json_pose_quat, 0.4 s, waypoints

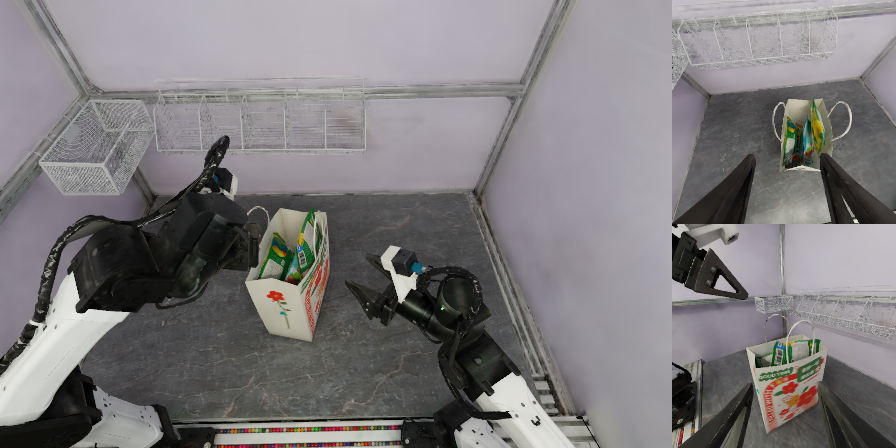R 224 -113 335, 62 79 -1, 79 -62 0, 65. L 260 102 420, 81 -12 -57, -15 -99 -1, 66. Camera -112 -59 881, 64 -1 -77, -2 -100 0
{"right": {"position": [0.224, -0.113, 0.335], "rotation": [0.310, -0.638, -0.309, -0.634], "gripper": 0.065}, "left": {"position": [0.260, 0.102, 0.420], "rotation": [0.029, 0.883, -0.070, 0.463], "gripper": 0.066}}

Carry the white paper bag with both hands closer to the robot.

{"done": true}
